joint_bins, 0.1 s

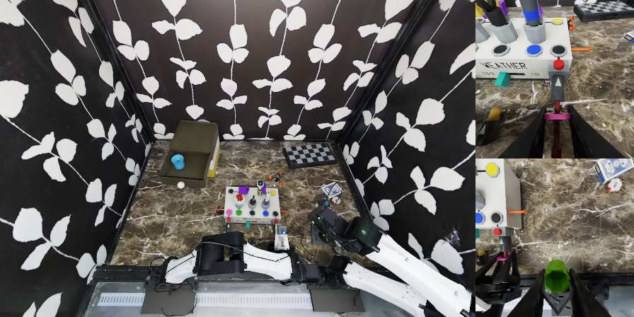R joints 48 43 45 -75 17 47, 129 -239 152, 39 0 -92, -4 -100 -1, 33. L joints -91 127 88 -51 -54 -90, 130 -101 58, 80 0 -60, 0 -100 0, 33. Camera -118 68 886, 63 -1 -77, 0 -100 1

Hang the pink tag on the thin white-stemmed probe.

128 128 128 128 128 128 62 126 128 129 126 128 125 65
